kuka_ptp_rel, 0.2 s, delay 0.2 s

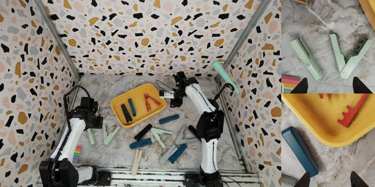R joints 14 128 119 -75 -13 -68, 438 -157 130, 7 25 -97, 99 -13 4, 56. L joints 1 77 63 -62 0 2, 265 309 153, 25 0 -97, -2 -100 0, 60. Camera -90 33 986, 57 2 -82, 2 -100 -1

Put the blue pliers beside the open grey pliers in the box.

R: PTP_REL {A1 -0.45, A2 0.58, A3 -3.33, A4 2.61, A5 -0.26, A6 -2.53}
R: GRIP(60.2)
L: GRIP(60.0)
